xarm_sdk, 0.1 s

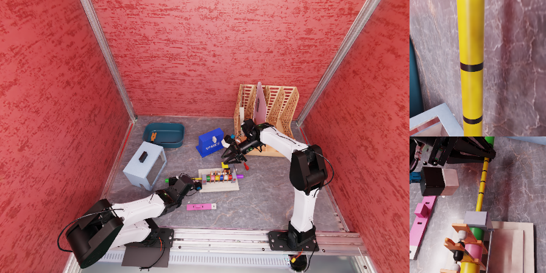R 309 -16 160, -30 80 -52, 95 22 -20, 32. L 246 212 57, 77 9 -63, -63 -5 -78, 8. Camera -135 86 872, 63 0 -77, 2 -100 2
right.set_servo_cartesian([309.3, -15.8, 159.8, -158.8, -56.0, 85.2])
right.set_gripper_position(303)
left.set_servo_cartesian([245.9, 211.9, 56.6, -129.1, 1.0, -84.3])
left.set_gripper_position(72)

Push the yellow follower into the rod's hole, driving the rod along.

right.set_servo_cartesian([309.1, -15.9, 159.8, -158.9, -56.1, 85.4])
right.set_gripper_position(295)
left.set_servo_cartesian([246.1, 207.9, 55.7, -129.4, 1.1, -84.2])
left.set_gripper_position(0)
